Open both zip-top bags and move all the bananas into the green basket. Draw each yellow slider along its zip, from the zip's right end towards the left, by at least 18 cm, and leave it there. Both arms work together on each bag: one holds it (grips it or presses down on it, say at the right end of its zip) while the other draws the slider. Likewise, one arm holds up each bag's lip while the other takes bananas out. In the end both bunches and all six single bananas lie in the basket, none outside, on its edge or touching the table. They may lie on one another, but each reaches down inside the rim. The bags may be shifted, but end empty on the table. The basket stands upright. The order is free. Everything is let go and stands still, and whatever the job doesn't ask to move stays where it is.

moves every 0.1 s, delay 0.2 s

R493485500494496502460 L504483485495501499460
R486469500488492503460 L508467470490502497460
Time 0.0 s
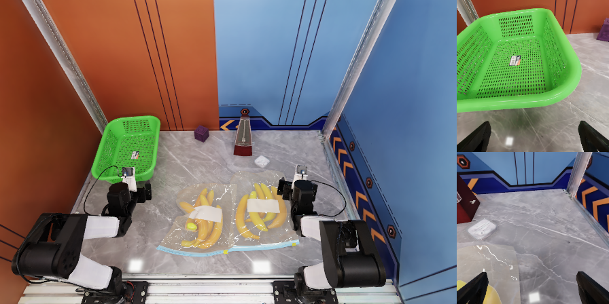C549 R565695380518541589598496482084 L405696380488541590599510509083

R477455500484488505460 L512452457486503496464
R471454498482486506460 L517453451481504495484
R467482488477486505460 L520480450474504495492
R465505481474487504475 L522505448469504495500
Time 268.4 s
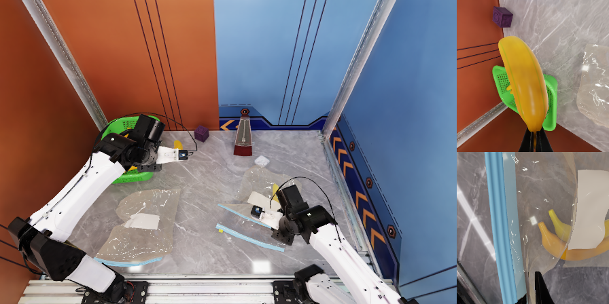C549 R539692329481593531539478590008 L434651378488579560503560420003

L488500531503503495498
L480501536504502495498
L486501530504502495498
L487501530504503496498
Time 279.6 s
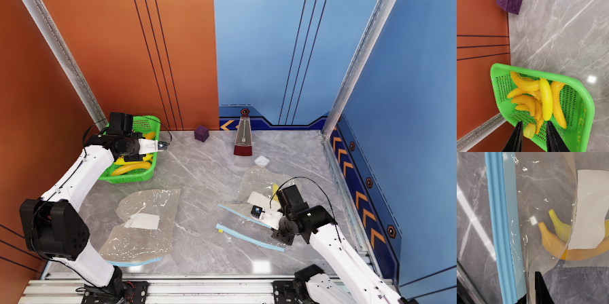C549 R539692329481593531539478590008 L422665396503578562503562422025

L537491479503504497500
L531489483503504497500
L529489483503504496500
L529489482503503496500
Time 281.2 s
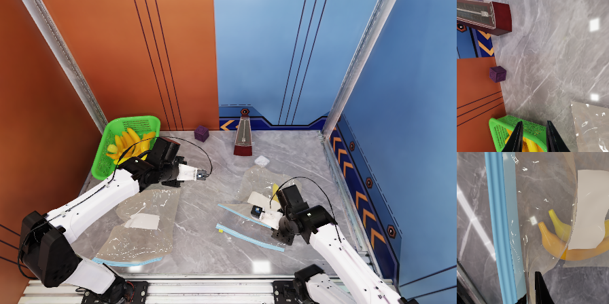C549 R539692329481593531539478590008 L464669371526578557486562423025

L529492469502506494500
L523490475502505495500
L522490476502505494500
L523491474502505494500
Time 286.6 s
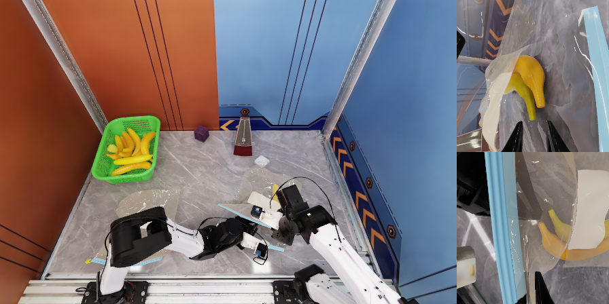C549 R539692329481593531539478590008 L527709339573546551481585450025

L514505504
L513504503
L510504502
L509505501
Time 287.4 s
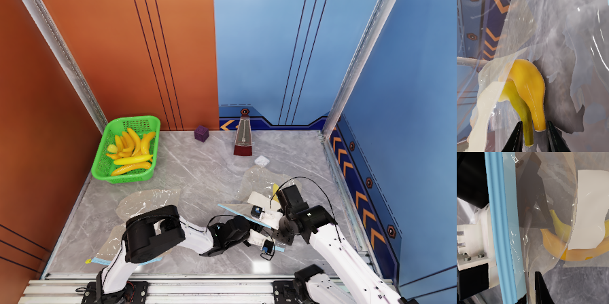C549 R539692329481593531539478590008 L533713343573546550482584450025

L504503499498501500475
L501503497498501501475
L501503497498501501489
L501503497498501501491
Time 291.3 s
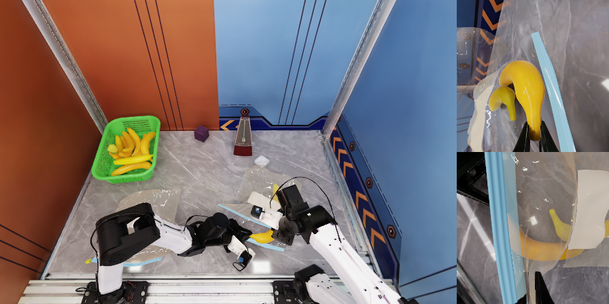C549 R539692329481593531539478590008 L517710328582552523461581455010

L473494470502504501491
L474494469
L475493467502498500491
L479490467502493500491
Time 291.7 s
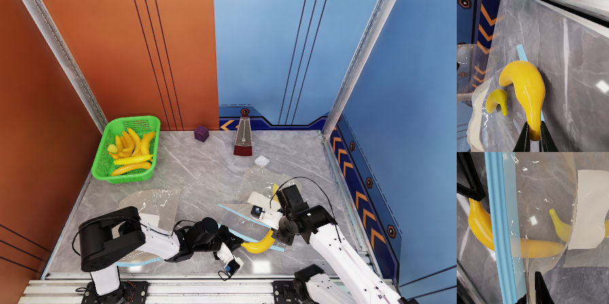C549 R539692329481593531539478590008 L508710317583554516457580458010

L482486470502488499491
L484484472503484499491
L487478476503481498491
L490473483503479497491
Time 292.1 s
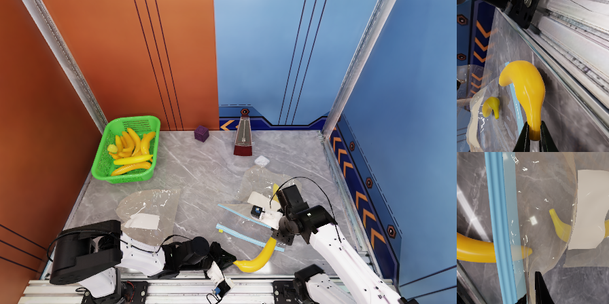C549 R539692329481593531539478590008 L503708303581556516455578457010

L492471491503478496491
L495471502504480494491
L499467509504481492491
L504464510504483491491
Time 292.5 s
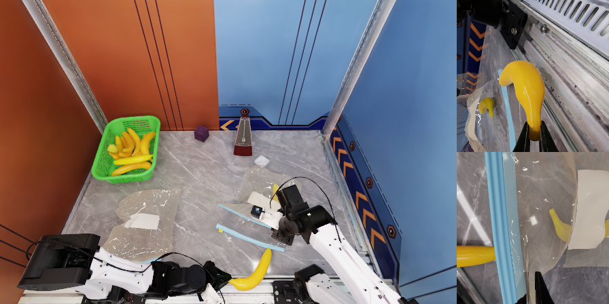C549 R539692329481593531539478590008 L499707291577560522454576454010

L507460509504485490491
L509459508504487489491
L510459509504488488491
L511459508504488488491
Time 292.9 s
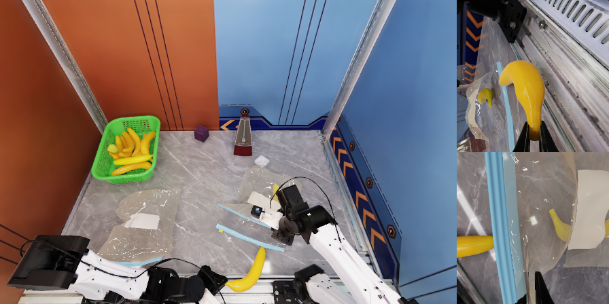C549 R539692329481593531539478590008 L497705290573562529456575451010

L511459507504489487491
L512458507503490487491
L512458507503490486491
L513460508503491486491
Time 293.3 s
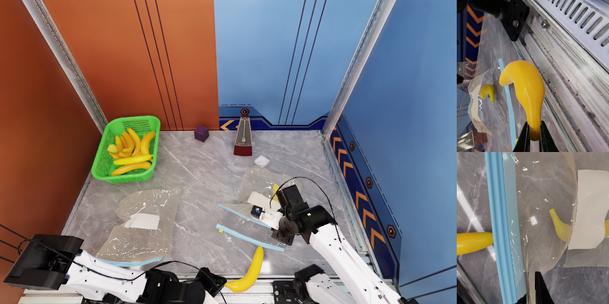C549 R539692329481593531539478590008 L496703289571563532456575450010

L514462508503492486491
L514464510503492486491
L515464509503493486491
L515463509503493485491
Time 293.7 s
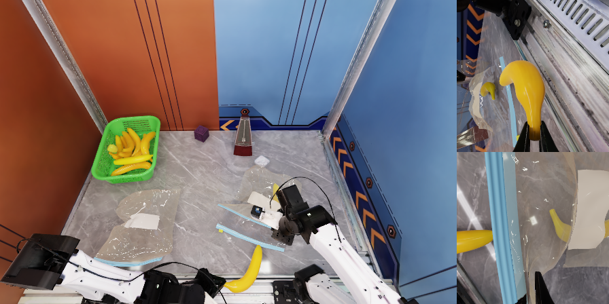C549 R539692329481593531539478590008 L495702289570563534456575450010

L516463509503493485491
L514466508503494486491
L511475506502495489491
L506486504501497493491
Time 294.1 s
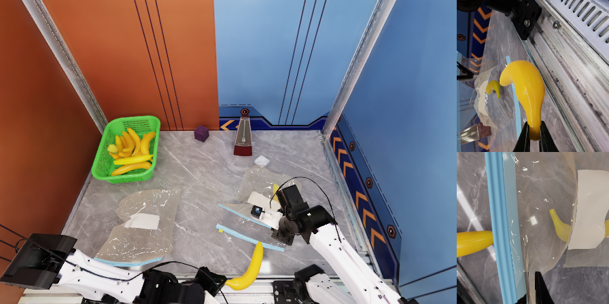C549 R539692329481593531539478590008 L498696290573558537463578450010

L503494502501498497491
L501498501
hold
hold
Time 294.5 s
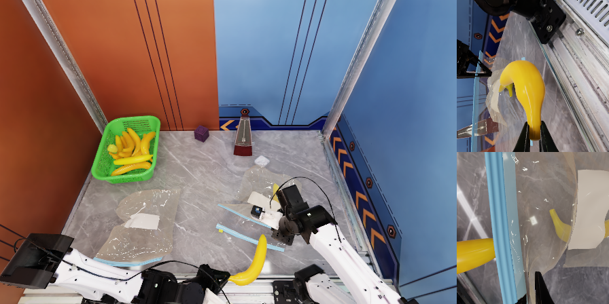C549 R539692329481593531539478590008 L499693292575553540470581450010

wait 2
L496487500495499504491
L492473500491498507491
L485463502488497509491
L475467504488496512491
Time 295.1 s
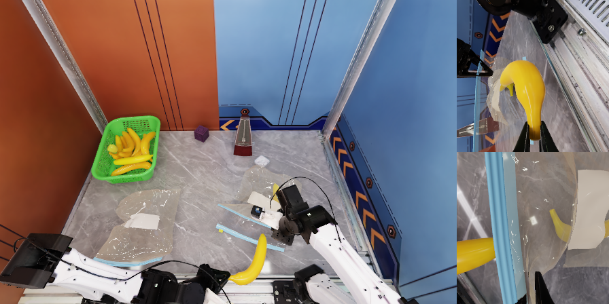C549 R539692329481593531539478590008 L500684291575553538471579446010

L467485507489496516491
L462494509490495518491
L461494509490495518491
L461487510490495515491
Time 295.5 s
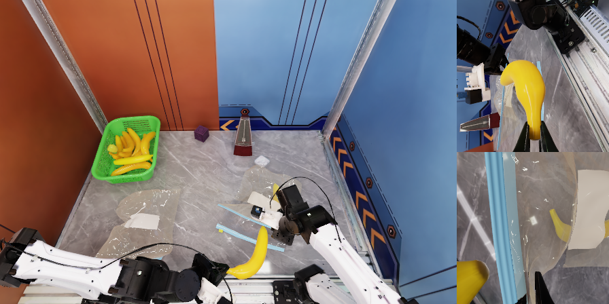C549 R539692329481593531539478590008 L497671292573559536472573438010

L469492507492496512491
L470491509492496510491
L470490510492495510491
L469482514491493508491
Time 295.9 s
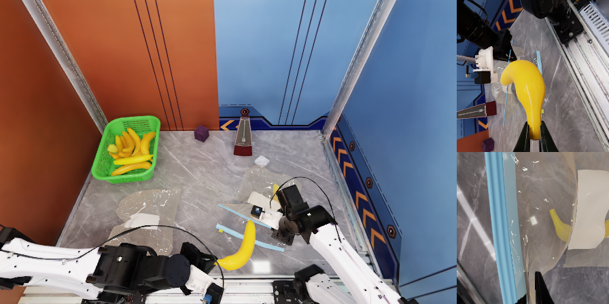C549 R539692329481593531539478590008 L489662295567565535472566431010

L475485509493495506491
L479486513494494505491
L483488518494493505491
L486482525494492503491
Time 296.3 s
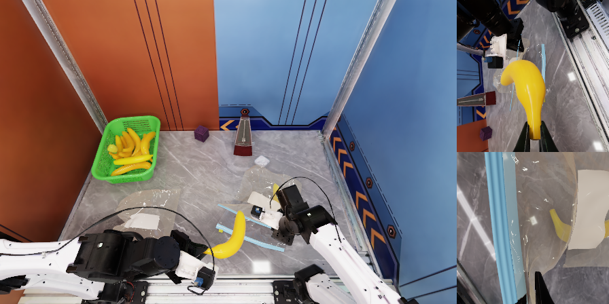C549 R539692329481593531539478590008 L483652300565567536478562424010

L491489518495494503491
L496495521495495503491
L500500526496494503491
L503497535496492502491
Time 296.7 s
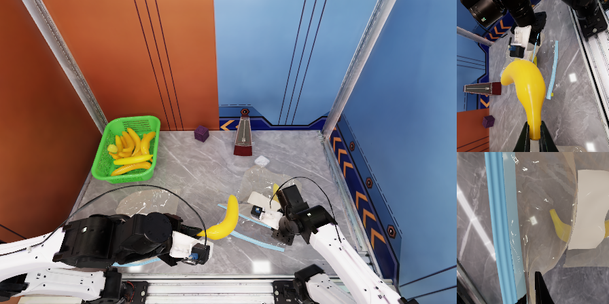C549 R539692329481593531539478590008 L481644307564566540487560421010

L503498524497495502491
L504500526497496501491
L503503531497495502491
L502504541497493501491
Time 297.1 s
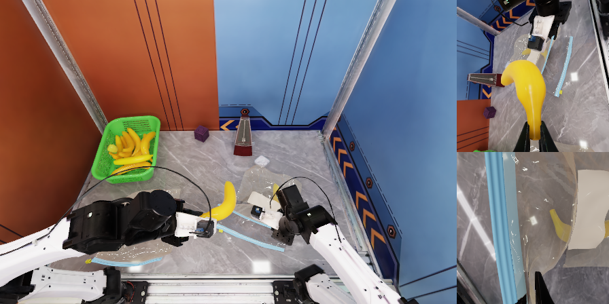C549 R539692329481593531539478590008 L482641320559566546498558419010

L504504530498496501491
L503506529498497501491
L501506532497496500491
L499507541497494500491
